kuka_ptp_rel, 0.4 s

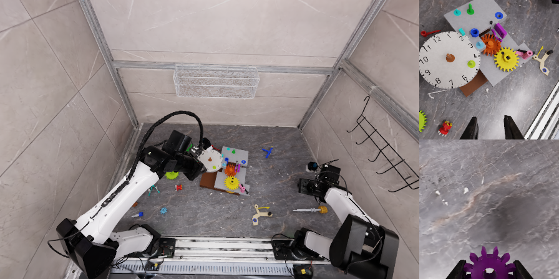R joints -24 68 32 -23 -7 -14, 262 -402 74, 51 -10 -85, -17 -99 2, 46. L joints -31 69 72 -58 18 10, 234 104 263, 31 -55 -77, -76 -63 14, 26. Camera -119 83 849, 65 -1 -76, 1 -100 3

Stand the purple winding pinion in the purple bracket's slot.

R: PTP_REL {A1 5.52, A2 -11.05, A3 -5.05, A4 0.72, A5 -1.46, A6 -1.55}
R: GRIP(34.7)
L: PTP_REL {A1 -8.91, A2 10.36, A3 12.27, A4 -4.66, A5 -0.20, A6 -5.99}
L: GRIP(26.1)
